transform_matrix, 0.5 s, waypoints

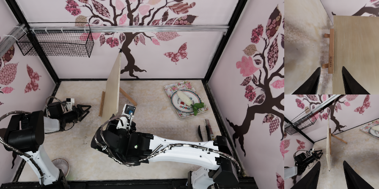R 214 27 317, 93 14 -33, -1 -91 -41, 55. L 420 257 83, 64 -69 -34, 3 -42 91, 51. Camera -126 -52 873, 64 -2 -77, -3 -100 1
right matrix: 0.363 -0.010 0.932 0.214 -0.389 -0.910 0.142 0.027 0.847 -0.414 -0.334 0.317; gripper: 0.055
left matrix: 0.767 0.031 0.641 0.420 0.591 -0.422 -0.687 0.257 0.250 0.906 -0.342 0.083; gripper: 0.051

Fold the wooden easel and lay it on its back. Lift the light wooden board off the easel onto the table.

right matrix: 0.371 -0.010 0.928 0.254 -0.388 -0.910 0.145 0.048 0.844 -0.414 -0.342 0.303; gripper: 0.046
left matrix: 0.752 0.016 0.659 0.469 0.598 -0.438 -0.672 0.220 0.278 0.899 -0.339 0.062; gripper: 0.045
